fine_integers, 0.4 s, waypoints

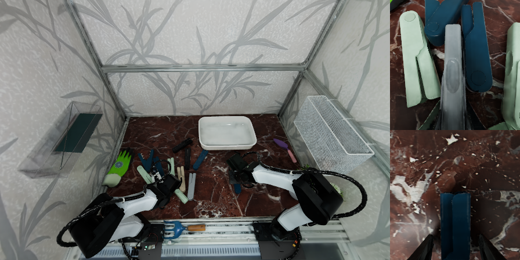R 253 -163 18, 33 0 -94, 1 -100 0, 53. L 225 259 19, 63 31 -71, 43 -90 -2, 26. Camera -121 61 882, 64 0 -77, -1 -100 -1
25343,-16271,1843,-30943,-120,-5232,5285,22483,25854,1917,-26866,-5962,-10918,2596

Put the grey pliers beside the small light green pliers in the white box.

25318,-16347,3318,-30986,5,-5189,5366,22455,25836,4524,-26848,-5917,-10842,2276
